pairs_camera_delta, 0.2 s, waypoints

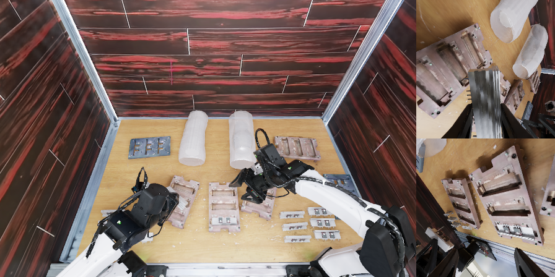R 108 186 792, -63 42 65, 68 70 20, 62. L -120 211 767, 30 -7 95, 53 -82 -23, 28. Camera 890, -1 -63 -78

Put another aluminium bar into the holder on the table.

R: position x=+3 y=-39 z=-23 rotation rx=-5.9 ry=-12.6 rz=+11.5 grip=-1 | L: position x=+64 y=-63 z=-37 rotation rx=+19.9 ry=+14.6 rz=+7.0 grip=-28
